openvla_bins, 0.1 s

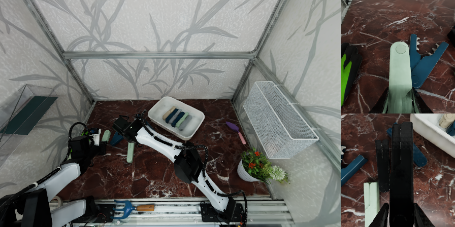R -168 130 774, -3 17 98, 100 -1 3, 32. L -395 173 796, 1 -18 98, 100 1 -1, 30. Camera 795, 0 -64 -77

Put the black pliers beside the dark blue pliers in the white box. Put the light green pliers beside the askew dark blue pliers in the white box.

147 118 131 129 135 137 57 138 113 125 129 132 134 62
